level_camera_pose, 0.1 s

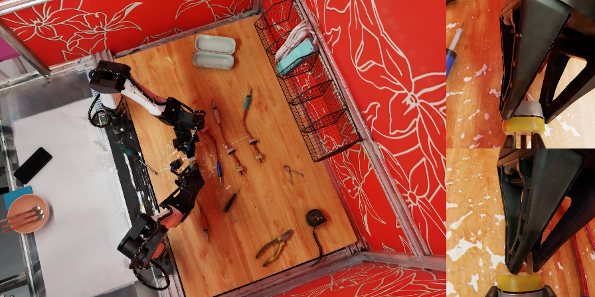R -116 1355 286, 7 52 85, 86 -46 21, 33. L -122 1351 322, 22 67 -71, -95 -2 -31, 14. Camera 1400, 1 97 26, 100 -1 0
R471839322507552585586454521033 L470838331522567429405498469014

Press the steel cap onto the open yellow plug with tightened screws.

R471839320508555583587455522046 L469838331522568430405498468000
